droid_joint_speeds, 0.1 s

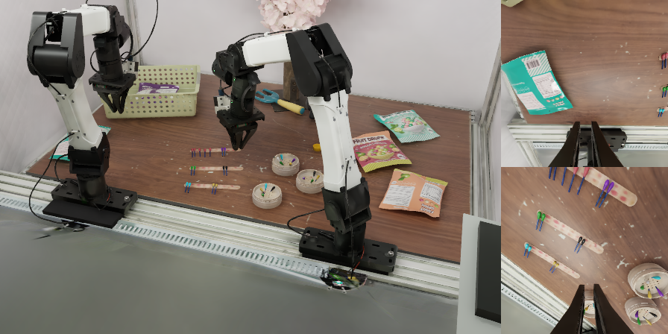R joints 55 110 87 -62 -4 6, 211 13 91, -1 10 -99, 75 -65 -8, 14. L joints 10 75 61 -74 0 11, 211 343 141, 4 0 -100, 0 -100 0, 15. Camera -916 -390 828, 79 26 -56, 31 -95 0

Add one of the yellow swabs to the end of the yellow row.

[0.08, -0.99, -1.19, 0.28, 0.03, -1.36, 0.83, 0.00, 0.00, 0.00, 0.00, 0.00, 0.00, 0.83]
